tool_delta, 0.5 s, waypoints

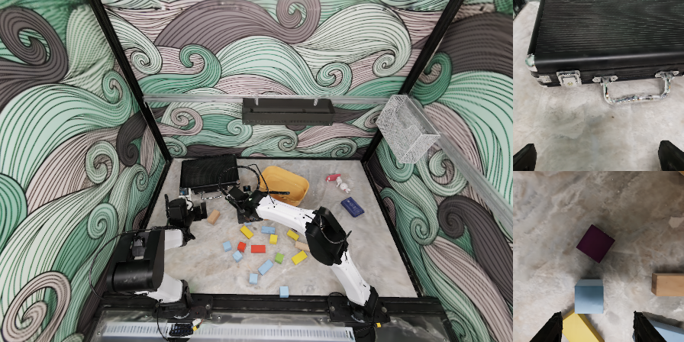R -31 814 450, -5 92 39, 99 -1 15, 54. L -282 808 497, -3 53 85, 100 -5 6, 93. Camera 886, 0 76 66, 100 0 0

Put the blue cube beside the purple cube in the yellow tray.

R484491550500500500499 L500500500
